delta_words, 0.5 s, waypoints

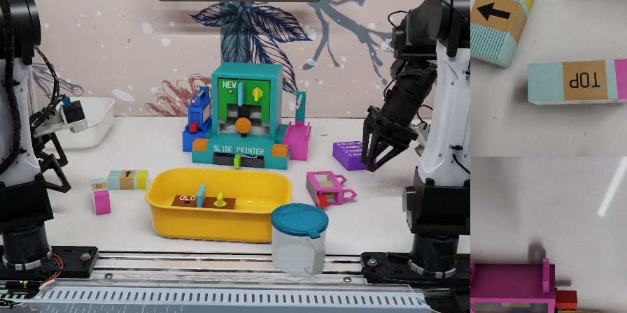R 249 382 927, -41 91 -4, 8 0 -100, 31. L -317 398 910, 55 79 28, 31 12 -94, 94. Camera 467, 0 37 93, 100 0 0

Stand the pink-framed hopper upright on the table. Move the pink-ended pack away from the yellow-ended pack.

R left 1 down 1 tipaway 0 close 1 L right 16 up 4 near 16 tipnear 4 ccw 1 tipright 8 open 1
